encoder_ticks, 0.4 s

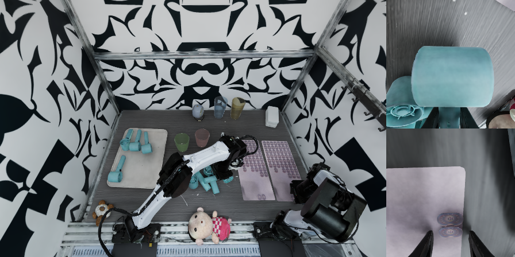R joints -41 78 36 -48 0 50, 139 -430 18, 0 0 -100, -100 3 0, 41. L joints -58 135 122 -83 2 12, 226 -64 70, -10 7 -99, -93 -36 7, 22. Camera -119 66 887, 62 -1 -78, -1 -100 0
1577,2935,2458,1501,2047,2614,41,1388,3585,3442,1102,2074,2184,22

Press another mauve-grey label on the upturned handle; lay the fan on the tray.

1578,2946,2455,1507,2046,2614,41,1418,3547,3464,1074,2189,1988,10
